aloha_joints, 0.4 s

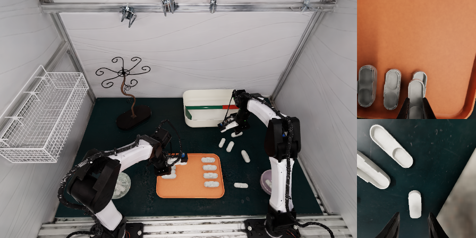R joints 7 130 110 -65 0 -98, 458 -253 59, 8 1 -100, 96 26 8, 38. L joints -31 94 56 -42 17 52, 236 106 53, -1 -33 -95, -100 -9 4, 18. Camera -142 77 865, 65 -3 -76, -3 -100 1
[-0.549, 1.638, 0.969, -0.740, 0.289, 0.903, 0.19, 0.119, 2.267, 1.923, -1.143, -0.001, -1.717, 0.40]

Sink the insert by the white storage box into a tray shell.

[-0.538, 1.599, 0.912, -0.702, 0.330, 0.996, 0.13, 0.099, 2.313, 1.945, -1.131, -0.014, -1.771, 0.42]
